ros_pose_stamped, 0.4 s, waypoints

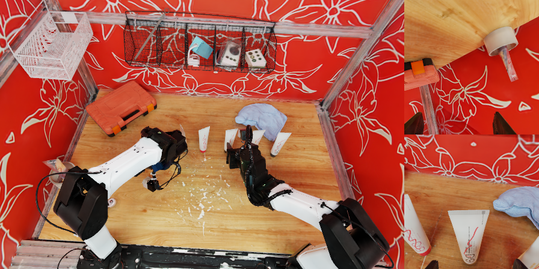R 380 -102 151, 92 20 -34, 21 -98 1, 66. L 285 274 165, 28 75 -60, -79 54 31, 62. Camera -85 25 883, 56 1 -83, 5 -100 3
right_pose: {position: {x: 0.3803, y: -0.1017, z: 0.1513}, orientation: {x: -0.813, y: -0.091, z: -0.572, w: 0.057}}
right_gripper: {position: 0.0658}
left_pose: {position: {x: 0.2846, y: 0.2741, z: 0.1651}, orientation: {x: -0.357, y: 0.820, z: 0.322, w: 0.310}}
left_gripper: {position: 0.0617}

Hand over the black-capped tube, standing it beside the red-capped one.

right_pose: {position: {x: 0.3743, y: -0.1007, z: 0.1472}, orientation: {x: -0.817, y: -0.095, z: -0.566, w: 0.059}}
right_gripper: {position: 0.0662}
left_pose: {position: {x: 0.2847, y: 0.2739, z: 0.1653}, orientation: {x: -0.357, y: 0.820, z: 0.322, w: 0.311}}
left_gripper: {position: 0.0625}
